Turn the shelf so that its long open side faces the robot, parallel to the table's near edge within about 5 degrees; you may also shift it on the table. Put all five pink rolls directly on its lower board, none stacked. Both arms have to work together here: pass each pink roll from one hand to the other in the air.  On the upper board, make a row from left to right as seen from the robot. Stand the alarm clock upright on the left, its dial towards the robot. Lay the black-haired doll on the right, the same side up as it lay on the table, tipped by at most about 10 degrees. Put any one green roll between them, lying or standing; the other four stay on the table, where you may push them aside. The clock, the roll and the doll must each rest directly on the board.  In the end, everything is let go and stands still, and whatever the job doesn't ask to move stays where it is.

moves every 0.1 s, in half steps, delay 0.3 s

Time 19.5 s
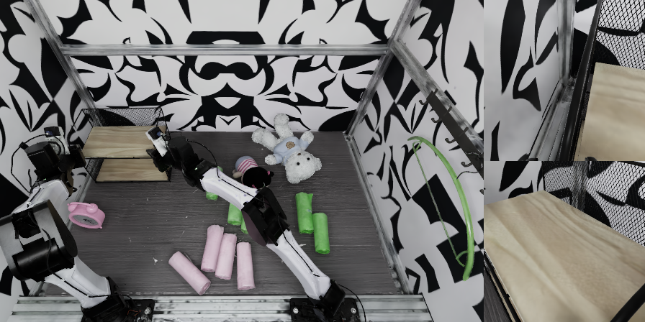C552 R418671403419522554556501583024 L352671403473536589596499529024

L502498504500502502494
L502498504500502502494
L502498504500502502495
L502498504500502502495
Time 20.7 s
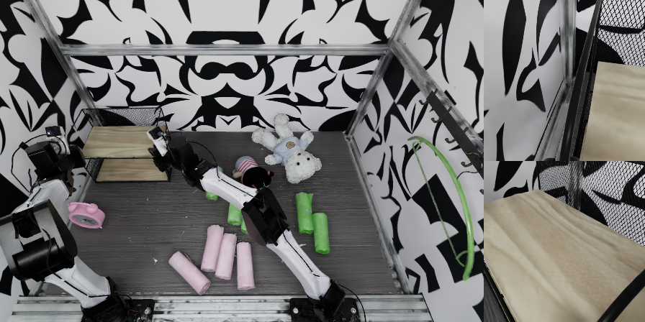C552 R419671404420522556557501582015 L352671403472536589596504528006

R561474458500510500500 L566522466501524492500
R567472458500512502500 L586522463497528488500
R566470460502512502500 L595522468495532489500
R547468470502508504500 L582524478493528489500
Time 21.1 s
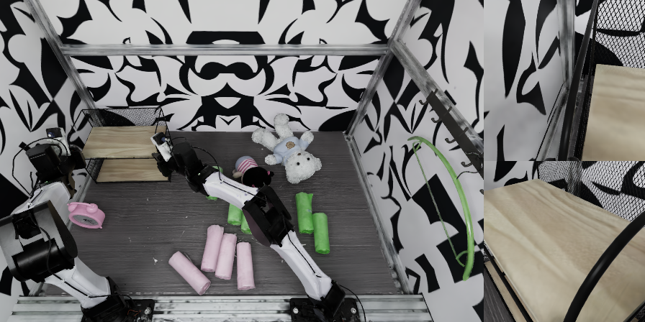C552 R423675401421523556558501581015 L353670402473533590596505527005

R541466475502506504500 L582522480493526491500
R537460475505504505500 L580522482493526491500
R541458471505504505500 L584522480493526491500
R533454474505504505500 L578522482493526493500
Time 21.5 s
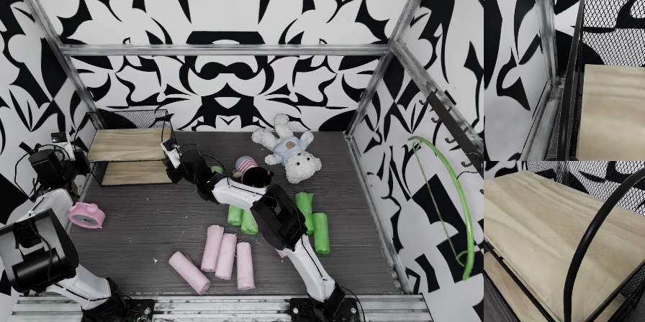C552 R432677396425525561563501578015 L360670399479532592598504521005

R525450477505502507500 L571522483493524493500
R522450479505500507500 L566522482493522493500
R522448479505500507500 L566522482493522493500
R521448477505500507500 L566522482493522493500
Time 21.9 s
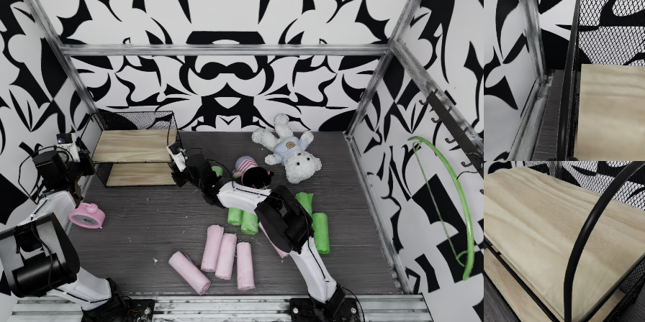C552 R437678394427526563565500576015 L365670398484532593599503516005

R521448477505500507500 L567522484493522493500
R519446478505500507500 L565522484493522493500
R514446480507498509500 L559522485491520495500
R508446485507498509500 L552522484491518495500
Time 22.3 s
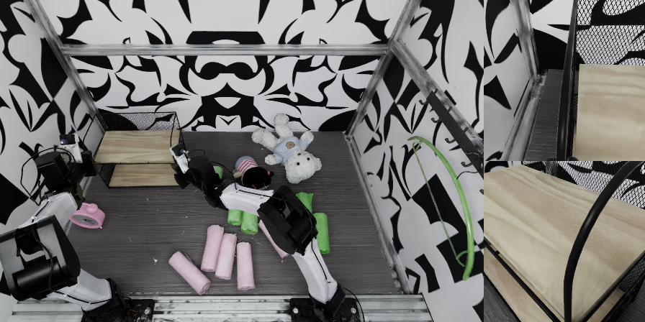C552 R440678393428527564567500575015 L368670397486532594599503514004

R504446485507496509500 L550522484491518495500
R504446485507496509500 L548522484493518495500
R504446485507496509500 L548522484493518495500
R504446485507496509500 L548522484493518495500
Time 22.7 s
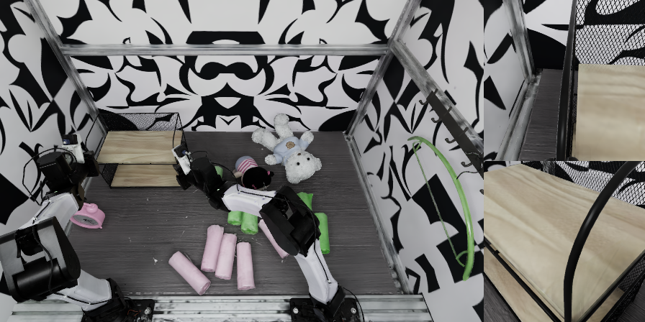C552 R441678392429527565567500574015 L370670397487532594599503512004

R504446485505496507500 L548522484493518495500
R504446485505496507500 L549522486493518495500
R501446488505496507500 L543522489491516495500
R499450488507496509500 L539522491491516495500
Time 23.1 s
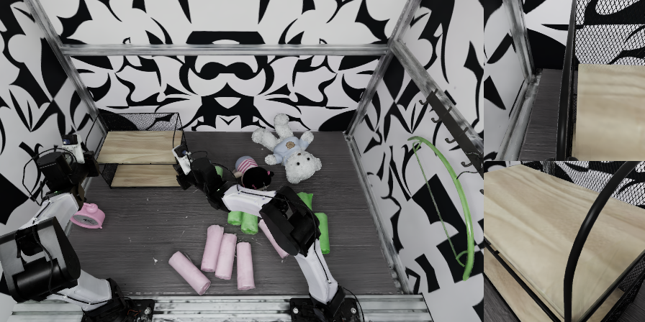C552 R442678392429527565568500574015 L370670397488532594599503512004

R496450486507496509500 L537522491491514495500
R496450486507496509500 L537522491491514495500
R496450486507496507500 L537522491491514495500
R496450486507496507500 L537522491491514495500
R497450488507496509500 L537522491491514495500
R496450486507494509500 L535522492493514495500
R496452486505494509500 L535522492493514495500
